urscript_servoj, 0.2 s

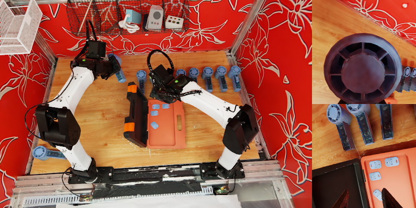R joints 43 102 88 -49 4 59, 329 -17 158, 39 25 -89, -22 -91 -35, 48. L joints -11 104 92 -40 8 -36, 469 184 193, 58 -27 -77, 23 -85 47, 29. Camera -103 5 888, 47 -1 -88, -3 -100 0
servoj([0.7528, 1.7798, 1.5363, -0.8524, 0.0651, 1.0251]) # right
rq_move(126) # right
servoj([-0.1978, 1.8118, 1.6052, -0.6977, 0.1439, -0.6355]) # left
rq_move(176) # left

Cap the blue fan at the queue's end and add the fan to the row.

servoj([0.6969, 1.9235, 1.6713, -1.0723, 0.0089, 0.8303]) # right
rq_move(125) # right
servoj([-0.1965, 1.9675, 1.7273, -0.8479, -0.0035, -0.4647]) # left
rq_move(255) # left
